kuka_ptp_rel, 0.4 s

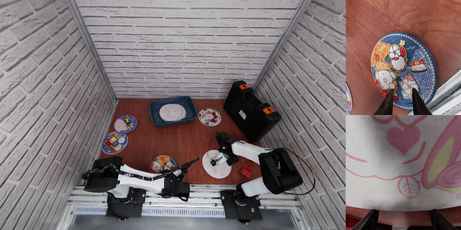R joints 18 85 37 -37 22 -99, 232 -298 14, 17 -34 -92, 90 43 0, 70. L joints -89 85 45 -52 -35 -31, 98 93 62, 57 4 -82, -70 -50 -51, 27. Camera -127 59 886, 63 1 -78, 2 -100 1

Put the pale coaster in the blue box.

R: PTP_REL {A1 8.06, A2 0.79, A3 1.23, A4 -3.01, A5 -1.22, A6 8.58}
R: GRIP(70.1)
L: PTP_REL {A1 -9.74, A2 10.12, A3 1.56, A4 2.86, A5 -2.81, A6 7.53}
L: GRIP(26.5)
